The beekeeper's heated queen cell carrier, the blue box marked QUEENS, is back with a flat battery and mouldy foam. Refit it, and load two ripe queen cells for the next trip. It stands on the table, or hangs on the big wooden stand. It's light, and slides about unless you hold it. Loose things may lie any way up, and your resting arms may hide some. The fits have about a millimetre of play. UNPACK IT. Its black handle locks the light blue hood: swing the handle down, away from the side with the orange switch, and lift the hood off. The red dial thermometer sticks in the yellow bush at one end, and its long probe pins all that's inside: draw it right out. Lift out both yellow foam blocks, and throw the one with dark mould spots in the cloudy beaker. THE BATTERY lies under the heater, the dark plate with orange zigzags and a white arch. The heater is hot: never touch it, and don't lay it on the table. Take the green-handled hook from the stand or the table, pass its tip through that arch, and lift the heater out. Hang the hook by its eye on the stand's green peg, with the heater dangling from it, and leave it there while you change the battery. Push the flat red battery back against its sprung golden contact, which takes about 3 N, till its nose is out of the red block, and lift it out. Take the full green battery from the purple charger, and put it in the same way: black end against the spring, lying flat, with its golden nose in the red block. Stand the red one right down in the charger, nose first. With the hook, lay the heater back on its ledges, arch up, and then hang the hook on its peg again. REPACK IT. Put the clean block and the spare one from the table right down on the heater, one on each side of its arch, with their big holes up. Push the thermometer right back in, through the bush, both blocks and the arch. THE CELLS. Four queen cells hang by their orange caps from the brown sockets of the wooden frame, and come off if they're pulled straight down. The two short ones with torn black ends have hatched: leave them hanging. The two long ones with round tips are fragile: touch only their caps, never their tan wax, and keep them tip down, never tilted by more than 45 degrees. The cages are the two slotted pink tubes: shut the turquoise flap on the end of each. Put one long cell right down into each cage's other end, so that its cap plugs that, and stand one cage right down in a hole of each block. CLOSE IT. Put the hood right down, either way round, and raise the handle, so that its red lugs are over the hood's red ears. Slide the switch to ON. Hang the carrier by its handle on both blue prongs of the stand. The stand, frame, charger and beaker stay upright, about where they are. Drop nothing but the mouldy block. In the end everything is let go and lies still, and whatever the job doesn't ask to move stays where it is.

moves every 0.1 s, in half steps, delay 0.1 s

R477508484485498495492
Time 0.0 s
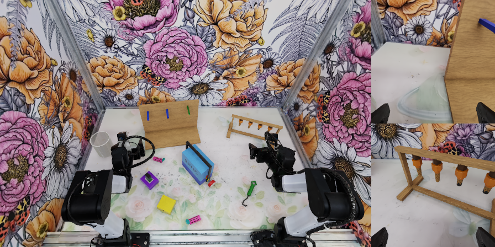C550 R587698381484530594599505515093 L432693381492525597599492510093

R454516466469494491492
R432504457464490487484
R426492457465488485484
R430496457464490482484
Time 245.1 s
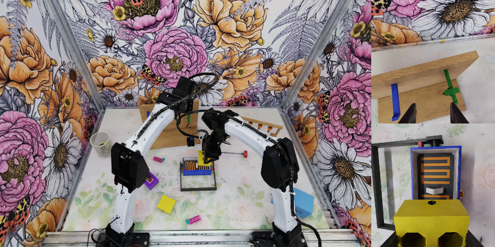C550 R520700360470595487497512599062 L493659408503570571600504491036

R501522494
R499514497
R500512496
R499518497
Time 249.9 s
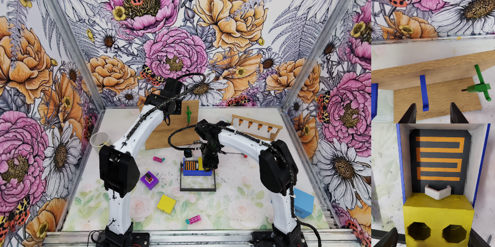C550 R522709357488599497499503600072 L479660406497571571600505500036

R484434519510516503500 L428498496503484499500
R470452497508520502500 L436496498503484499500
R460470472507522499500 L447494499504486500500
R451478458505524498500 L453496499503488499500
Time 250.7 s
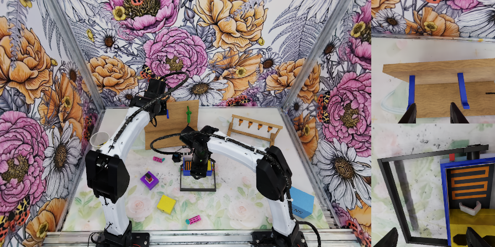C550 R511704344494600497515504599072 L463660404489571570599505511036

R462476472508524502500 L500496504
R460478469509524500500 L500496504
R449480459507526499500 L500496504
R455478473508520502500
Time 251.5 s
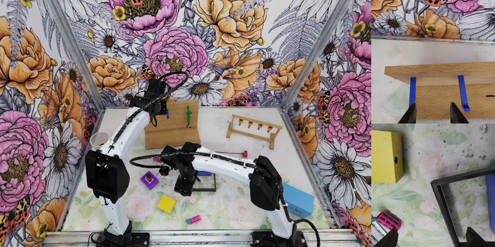C550 R499704325501600497533502594072 L462660405488570571599505512036

R447488476507516504500
R445486484508514506500
R437486487509512509500
R441490484507508508500
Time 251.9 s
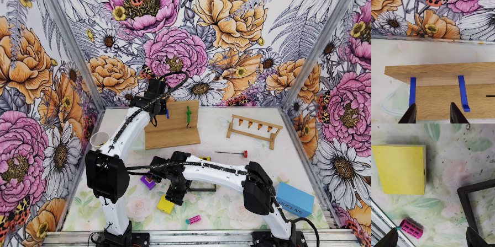C550 R492705318503600497540501592072 L462660405488570571599505512036

R450488489507508508500
R464486505507506508500
R473492509508506506500
R477496511506504505500
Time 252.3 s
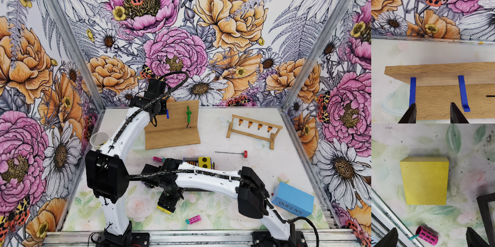C550 R487705313502600498542501591072 L462660405488570571599505512036

R476502508506502505500
R474502507506500505500
R474500507505500507500
R473500509507500508500
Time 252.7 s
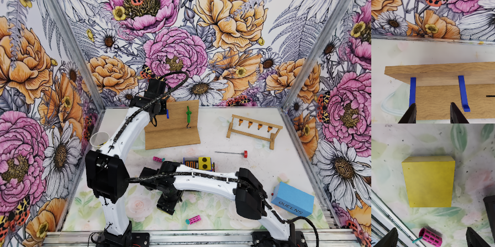C550 R486707311504600498543500590072 L462660405488570571599505512036

R471500510507500508500
R471498513507500508500
R474496516507500508500
R474490521506500510500
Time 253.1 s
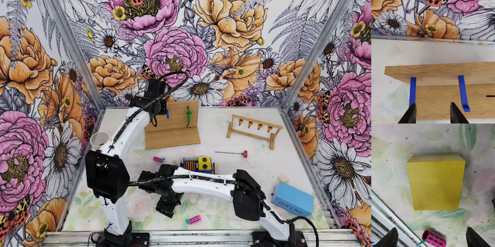C550 R486709309506600497544500590072 L462660405488570571599505512036

R473484523507500512500
R475484523507500512500
R475486523508498511500
R479486521506498510500
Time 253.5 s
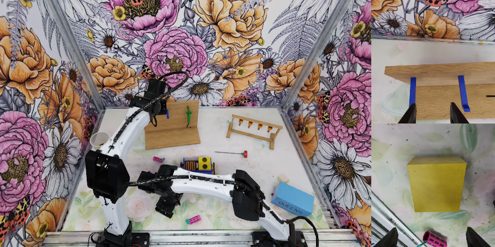C550 R485709309505600498544500590072 L462660405488570571599505512036

R484492514505498507500
R494500508
R499502506
R503502504
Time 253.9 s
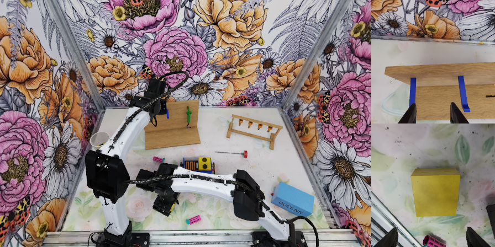C550 R482707311501600501544499590072 L462659405488569571599505512036

R503502504
hold
hold
hold
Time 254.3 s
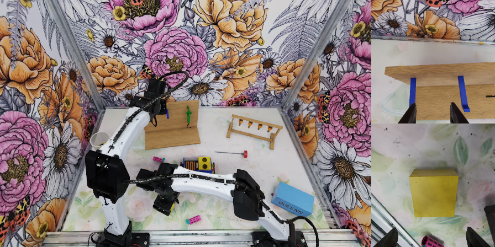C550 R482707311501600501543499590072 L462659405488569571599505512036

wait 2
R498520504501500503500
R496538509502500505500
R501554507501500503500
R504550506501500503500
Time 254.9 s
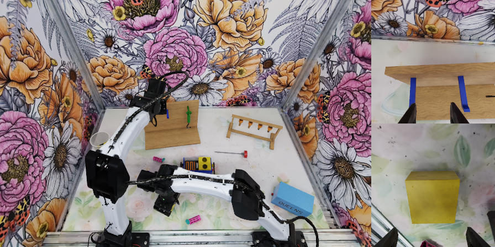C550 R482710312501600501543499590072 L462659405488569571599505512036

R501536503501498503500
R502530501
R498516499
R498508499
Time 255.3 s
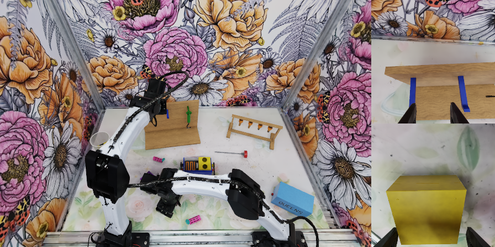C550 R484718312502600501543499590072 L462659405488569571599505512036

hold
hold
R503500499500500500492
R503500499501500498492
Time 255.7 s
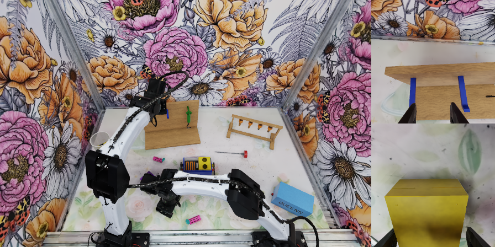C550 R483719312501600501542499591070 L462659405488569571599505512036

R503498499501500498484
R503498499500500500484
R501498498500500500484
R501498498500500500484
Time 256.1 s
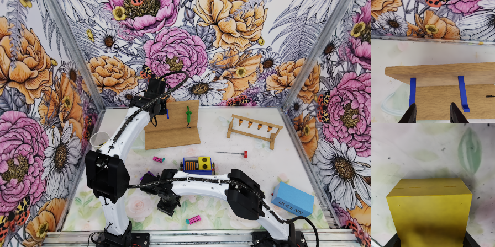C550 R484719312501600501542498591056 L462659405488569571599505512036

R501498498500500500492
R501498498500500500492
R503476499500500500492
R503454499501498498490
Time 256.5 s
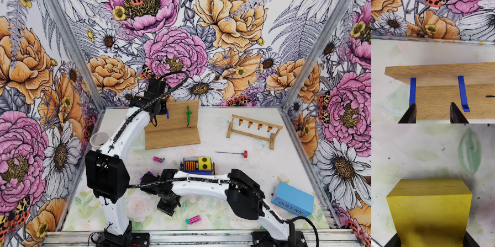C550 R484719312501600501542498591056 L462659405488569571599505512036

R509432504503496504490 L524500478495508488540
R510412512505494512490 L549500459492516476540
R510418512506494514490 L551498456490516475527
R521406517509494518490 L554488444492518471506
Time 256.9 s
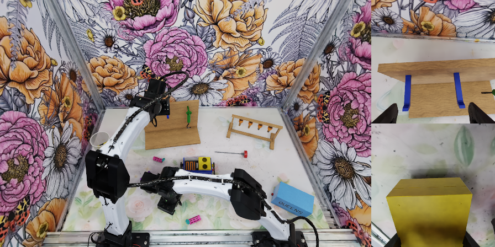C550 R485713313501600502541498591056 L465661403493572569600500510077

R529404519509494518490 L554476435494520471500
R537402520510494521490 L554472426494522468500
R524422519509496518490 L543474441497516474500
R517420520510494521490 L543478445495518473500
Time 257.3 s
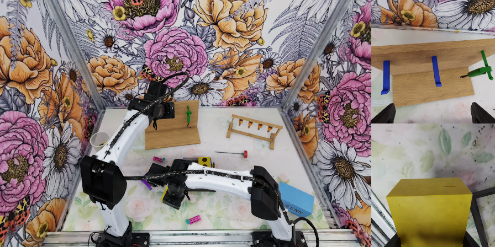C550 R490701315494600505539498592056 L472659396508574567599488501081

R512416521512492526490 L543486445494518472500
R514406525514492529490 L547488441493522470500
R509418522513494529490 L538486450494518475500
R508414524515494534490 L538480450495520473500
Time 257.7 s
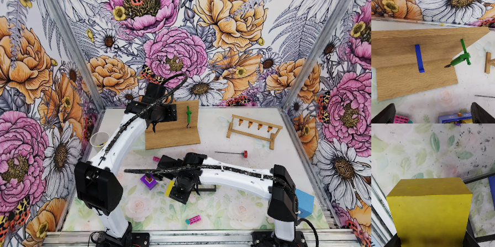C550 R494691317485598509537497593056 L477658390521574563597477495081

R514418525515492537490 L540478451495520469500
R518418527517492537490 L538482450495522469500
R519416529520490546490 L539480448494526462500
R515420528525488553490 L544476448495528455500
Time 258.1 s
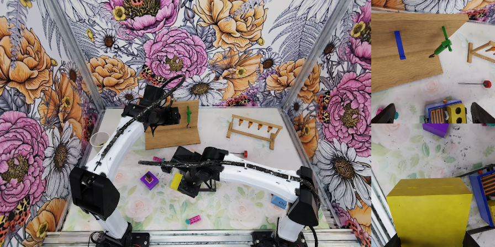C550 R499682321473595515535495593056 L483657384536574557593465488081

R517438524525484557490 L544474446495530451500
R508442524528482561490 L544472448496532449500
R499442524529480563490 L546470447497534447500
R494438526532480567490 L546468447497534447500
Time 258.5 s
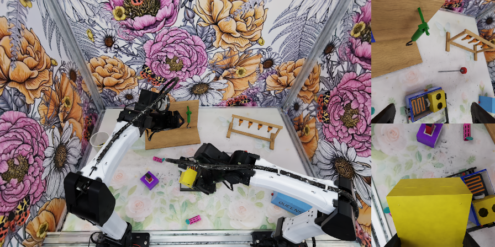C550 R508678324455586523533492594056 L488657377557567548582446480081

R492434525533478570490 L546466447497536447500
R495428524533478570490 L544462446498536445500
R494422522534476570490 L542460447500536446500
R495418520537474570490 L540458446501534445500
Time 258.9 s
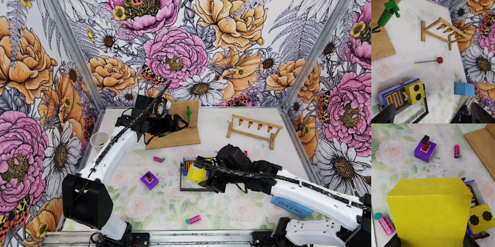C550 R514677327434570528530490595056 L494657371576555535564428474081

R503420517540472569490 L544452446502536445500
R510420516541472567490 L545448444503536444500
R522420518542472568490 L549452437501534445500
R531418518543472566490 L549462428498534445500
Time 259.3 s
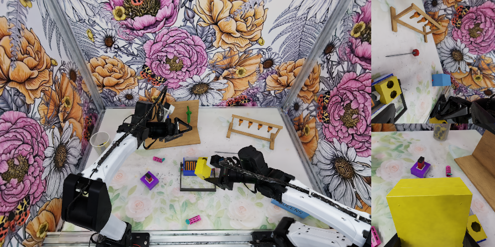C550 R519676332418548531529487595056 L500656366591536522541414472081

R539418517546472565490 L551470418496532449500
R543416512550470562490 L557472412498532450500
R529416501546470552490 L543466426502526461500
R522434500537474538490 L539470430510522462500
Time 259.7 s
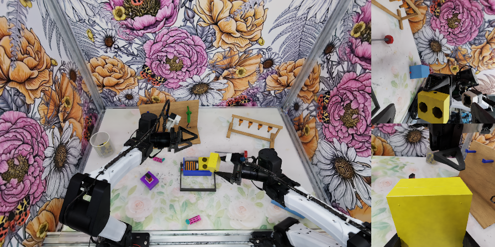C550 R529673338408522533530483594056 L508660356598517509519404478081

R519448498528480529490 L534472436517518466500
R522468500520484523490 L533490434515518470500
R521476502515490519490 L527494444514516476500
R509472495515490514490 L523492458512512481500
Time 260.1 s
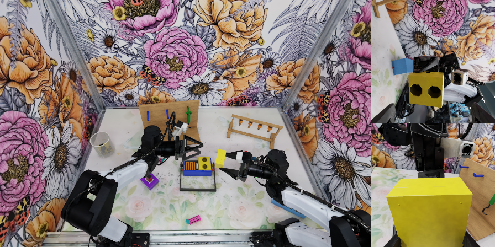C550 R533672341405508530528480594056 L514660347600503501503403476081

R501466489515490510490 L520490468509510487500
R498468490513492506490 L519494471507508490500
R499474493509494504490 L515502474503506495500
R498476495509494504490 L513506478502506496500
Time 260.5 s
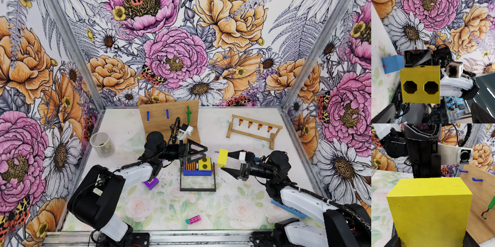C550 R534671341404504528527478594056 L518660343600498495496403474081

R500476496509496504490 L512510481
R499478497507496504490 L511512483499504497500
R500484500505498503490 L511512483
R500486500 L508508484
